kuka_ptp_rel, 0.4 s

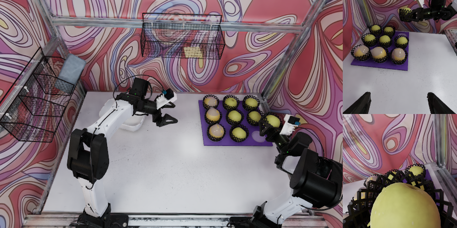R joints -31 96 33 53 -40 14, 407 -423 159, 98 16 -15, 10 -93 -35, 89. L joints -18 108 92 -36 55 46, 399 32 233, 10 -89 -44, -99 -12 1, 79. Camera -121 54 886, 62 -2 -78, 1 -100 3

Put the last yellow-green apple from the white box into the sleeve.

R: PTP_REL {A1 2.11, A2 7.49, A3 0.58, A4 0.49, A5 4.02, A6 -14.14}
R: GRIP(77.7)
L: PTP_REL {A1 0.01, A2 -0.38, A3 -0.15, A4 -0.02, A5 -0.02, A6 0.09}
L: GRIP(79.6)
